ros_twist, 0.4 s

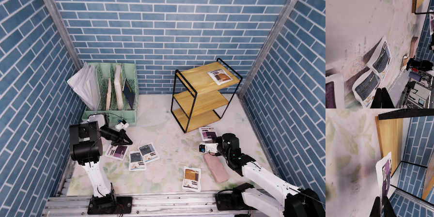R 295 -236 103, 80 11 -59, 58 9 81, 4. L 296 233 76, -9 -78 -62, -5 -62 79, 0. Camera -141 80 898, 64 -4 -77, -3 -100 2

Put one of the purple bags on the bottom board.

right_twist: {linear: {x: 0.245, y: -0.072, z: -0.073}, angular: {x: 0.04, y: -0.16, z: 0.01}}
right_gripper: {position: 0.000}
left_twist: {linear: {x: 0.000, y: 0.000, z: 0.000}, angular: {x: 0.00, y: 0.00, z: 0.00}}
left_gripper: {position: 0.000}
